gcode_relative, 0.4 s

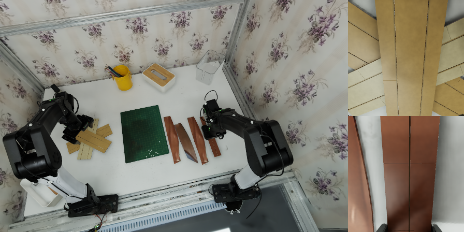R 273 -242 23, 14 0 -99, 16 -99 2, 35. L 313 369 71, -1 0 -100, 86 -51 -1, 87. Camera -96 -36 877, 50 -3 -86, -9 -100 -1

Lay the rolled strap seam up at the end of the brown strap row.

T1 G91 G1 X0.2 Y0.0 Z-1.5 A0.0 B0.0 C0.0 S30.3
T2 G91 G1 X0.0 Y0.0 Z0.0 A0.0 B0.0 C0.0 S88.0
